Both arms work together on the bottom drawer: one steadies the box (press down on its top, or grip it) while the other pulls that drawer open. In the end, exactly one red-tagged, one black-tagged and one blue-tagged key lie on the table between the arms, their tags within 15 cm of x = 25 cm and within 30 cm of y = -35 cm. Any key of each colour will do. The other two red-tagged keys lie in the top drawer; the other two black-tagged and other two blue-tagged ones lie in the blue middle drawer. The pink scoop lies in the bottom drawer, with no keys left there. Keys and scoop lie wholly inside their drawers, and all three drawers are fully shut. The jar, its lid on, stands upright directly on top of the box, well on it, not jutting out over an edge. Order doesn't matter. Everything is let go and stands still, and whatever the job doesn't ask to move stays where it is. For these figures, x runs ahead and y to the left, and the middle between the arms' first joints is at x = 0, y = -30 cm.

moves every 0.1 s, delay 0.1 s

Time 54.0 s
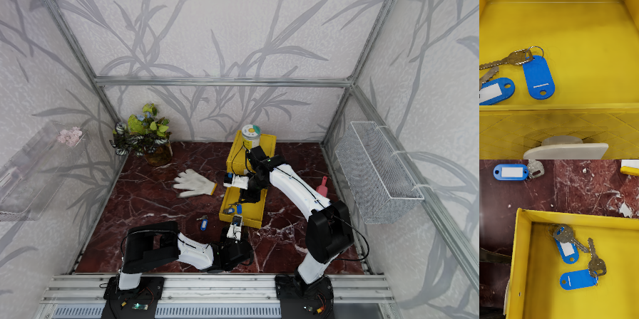C551 R504686354453588502510503599043 L504715338521543588597502476059

R479532506504491497500 L506490507504498498500
R488517505504495499500 L505492504503499498500
R494508503503497500500 L504492504503498498500
R498503501 L504492504503498498460
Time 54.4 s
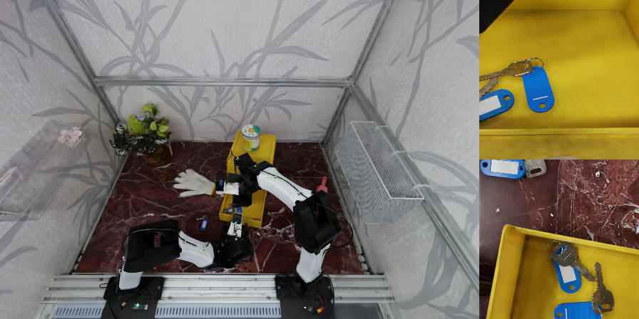C551 R498696355456590501502500600043 L505714340521542588597501476059

R500502500 L504493504503498498460
R500502498 L503493503503498499460
R501502498 L502494503503498499464
R501502498 L501494502503498499464
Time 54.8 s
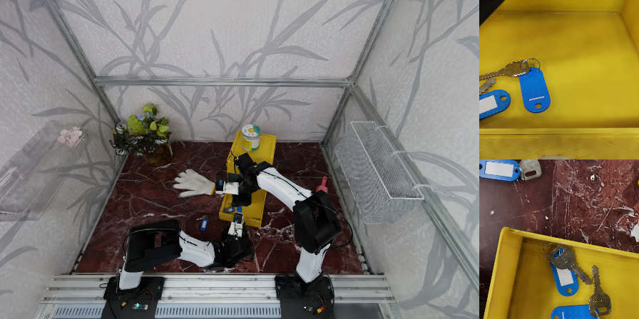C551 R498696356455589502501499600043 L506714340521542588597501477036

R500501498 L501494502503499499464
R500501498 L499494497
L498495492
L497495494
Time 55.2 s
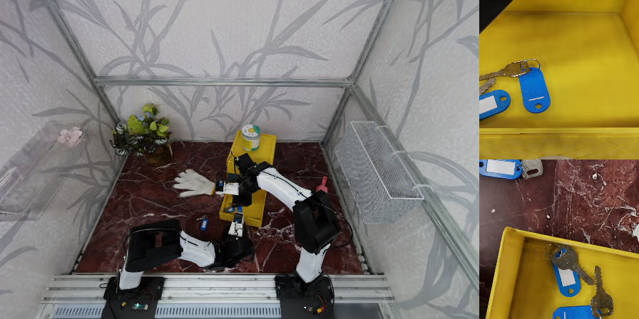C551 R498696356455590501501499600043 L506714340521541589597501477036

L496495495
L496495496
L496495497
L496495497
L496495497
L496495498
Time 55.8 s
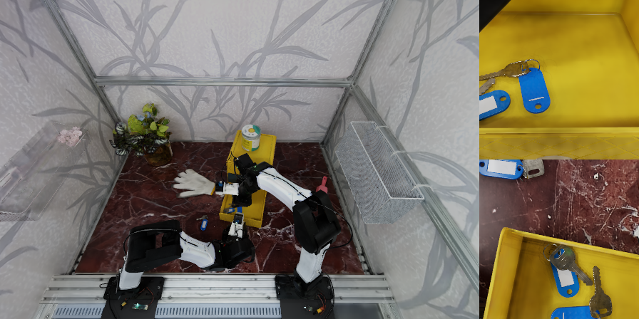C551 R498696355456590501500499600043 L506714339521541589597501477036

L497495499
L497495501
L497495502
L497496502
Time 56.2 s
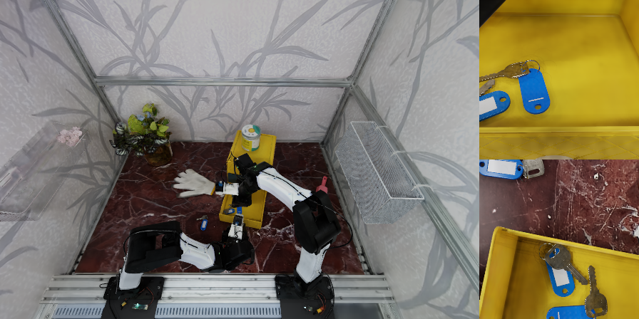C551 R498696355456590501500499600043 L506714338521540589597501477036

L497496502
L497496502
L497496502
L498496502
L499496502
L499496501
L499496501
L500496501
L500497501
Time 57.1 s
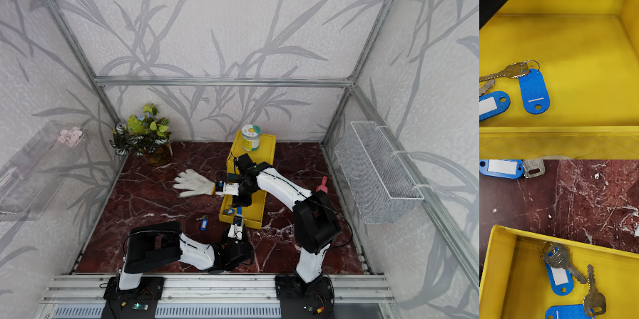C551 R498696355456590501500499600043 L506714338521540589597501477036

L500497501
L500497501
L500497501
L500497501
L500498501
L500498501
L500498501
L500498501
L500498501
L500498501
L500498502
L500498501
R495508500 L500498501
R489517499500498501500
R481530499
R476538500500497502500 L500499501
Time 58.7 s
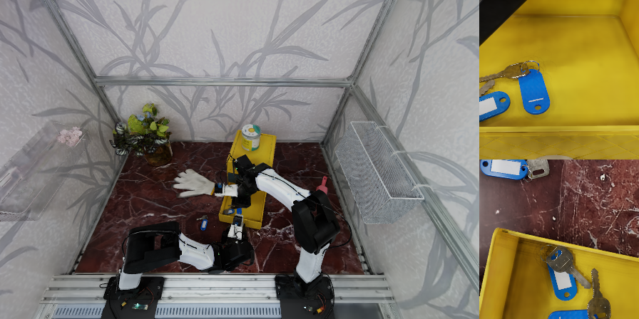C551 R496699354456590500499500600043 L506713338521540589597501477036

R477537503501498503500
R480532506503499504500
R486524509504500504500
R490518509504501504500
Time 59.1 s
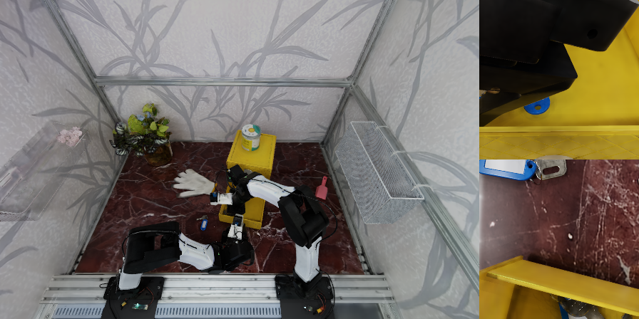C551 R491712352457590496495502600043 L506713338521540589597501477036

R492510509503501503500
R494505507502501503500
R495502506502501502500
R496501505
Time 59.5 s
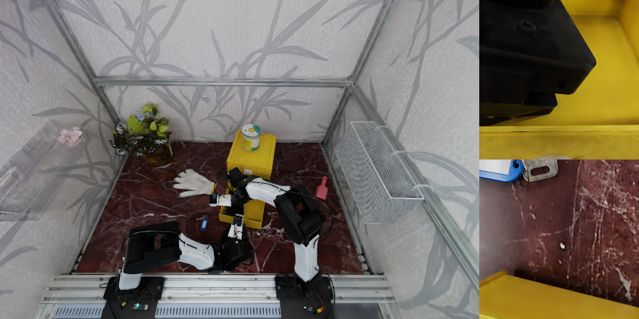C551 R490715353455589498496500600043 L506713338521540589597500477036

R497501504
R497501503
R498507502
R499512500
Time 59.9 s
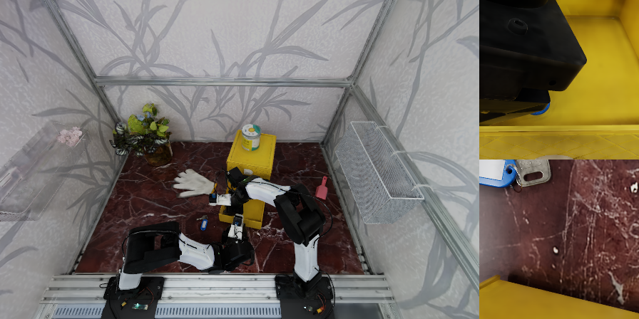C551 R489715354455589499496499600043 L506713338521540589597500477036

R500514499
R500513499
R500508500
R501508499
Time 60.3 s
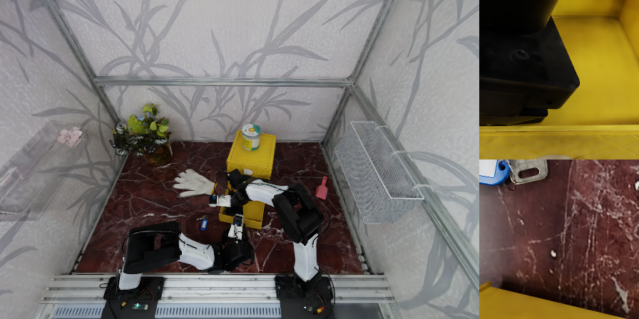C551 R489717354453589500497499600043 L506713338521540589597501477036

R503508499499500499460
R503508498499500499460
R504508499499500498477
R504508498499500498477
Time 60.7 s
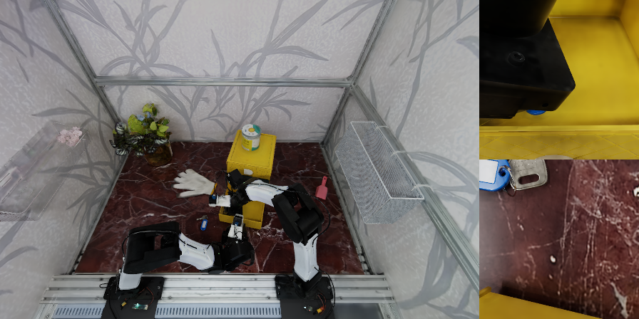C551 R488717354452588500497498600025 L506713338521540589597501477036

R505508498499500498477
R504498499
R504489498
R503481498
R503474499
R502474500
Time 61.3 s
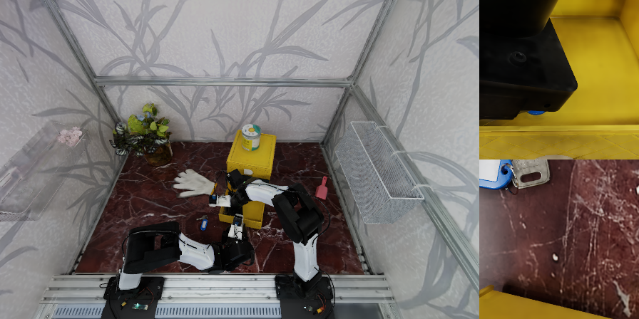C551 R489717353454589498497501600025 L506713338521540589597500477036

R500475503
R498477505503500502490
R496476506504500502490
R495476507504500503490
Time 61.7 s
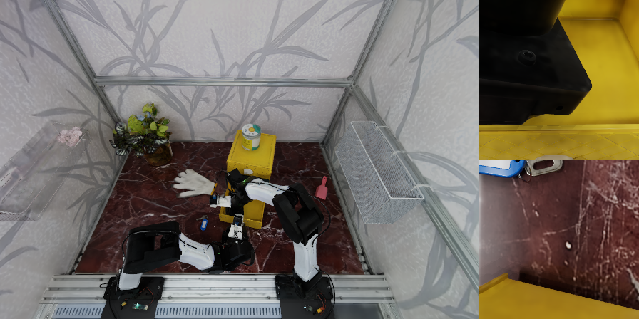C551 R490717352456590496497503600025 L506713338521539590597500477036

R496476507504500503490
R495478507504500503490
R496483505504499503490
R498491503
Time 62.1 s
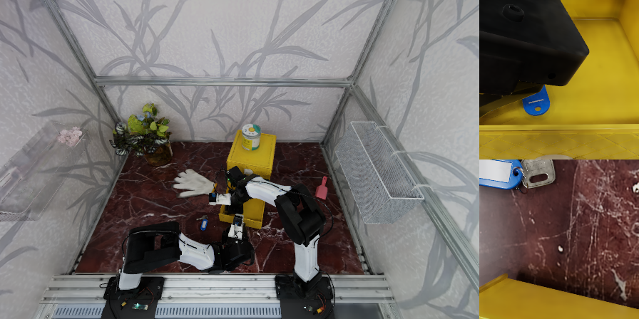C551 R489711354454589499497500600025 L506713338521539590597500477036

hold
R500502499
R500502499
R500502499
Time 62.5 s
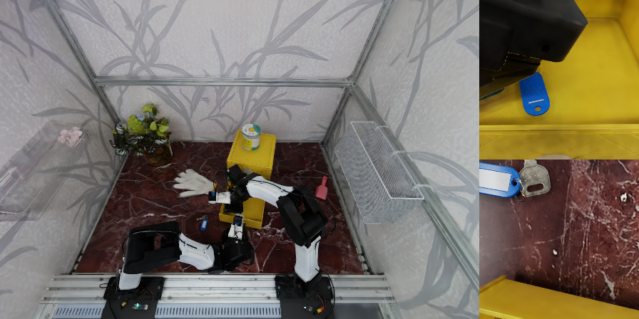C551 R489711354454589499496499600025 L506713338521539590597500477036

hold
R500502499
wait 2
R500502499
R500502499
R505488501499501499490
R509475502499501498490
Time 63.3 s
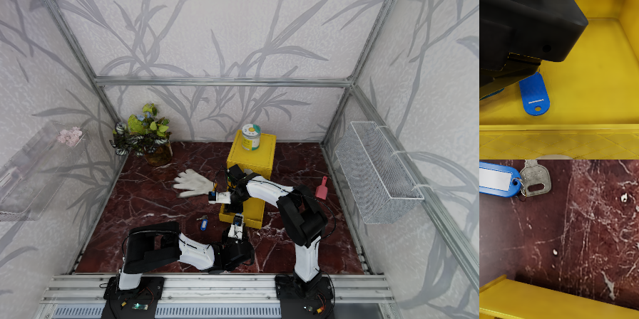C551 R489711354454589499496499600025 L506712338521539590597500477036

R518455504500502496490
R526438509501504496490
R546445507501515497490
R562463502500525497490
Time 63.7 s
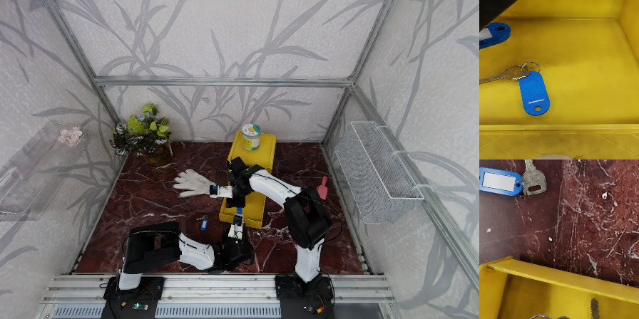C551 R493698356455589501498498600025 L506712338521539590597500477036

R572488495497534497490
R573503494495539498490
R569508497496541499490
R567505503499542501490
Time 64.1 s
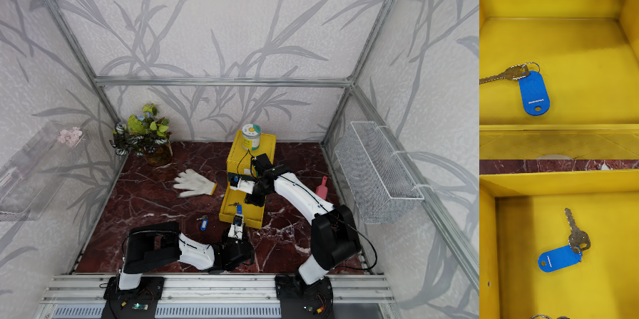C551 R515692355458590514529499596025 L506712338521539590597500477036

R566504507501542502490
R567505509502541502490
R566516508502535501490
R564525507502529501490
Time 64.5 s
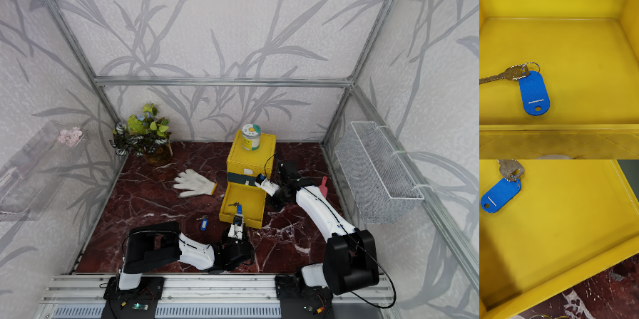C551 R539694355467589531569500572025 L506712338521539590597500477036

R557536506502518500490
R549540507503510499490
R534535509504502499490
R523532509504498500490
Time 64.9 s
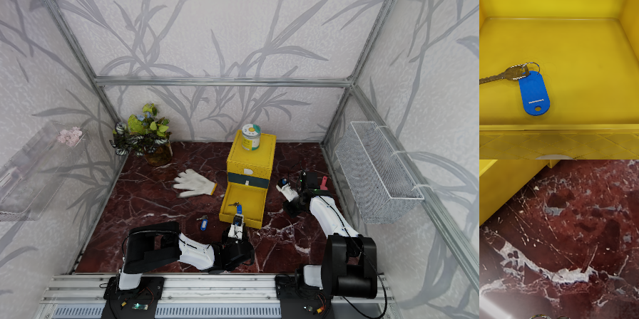C551 R556705354474590535581501558025 L506712338521539590597500477036

R513526509504497500490
R508523508504497500490
R503520507504498500490
R501518506503499501490
